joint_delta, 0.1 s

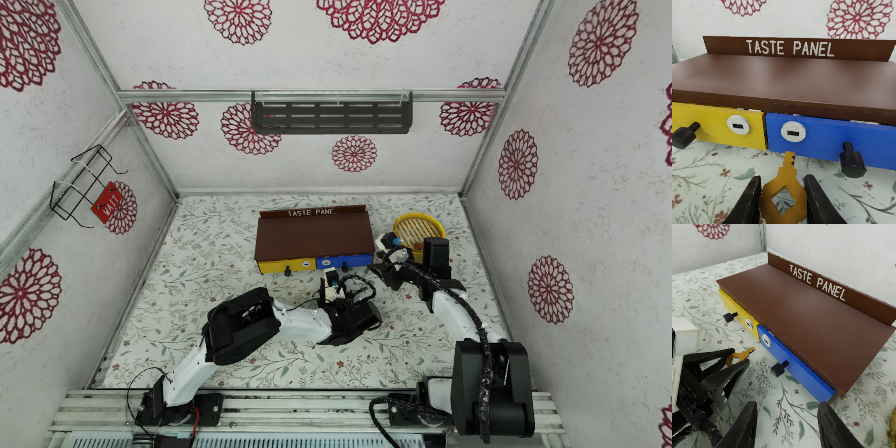R joints -2 74 37 -2 -48 -29, 329 -187 172, 56 72 -40, 79 -61 1, 41. L joints -67 134 81 -7 -78 -58, 326 -53 71, 95 27 -18, 27 -96 -1, 31. Camera -139 -87 894, 64 1 -77, 0 -100 -1

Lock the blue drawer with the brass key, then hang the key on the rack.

R500500500500500500501 L511450403603497608488
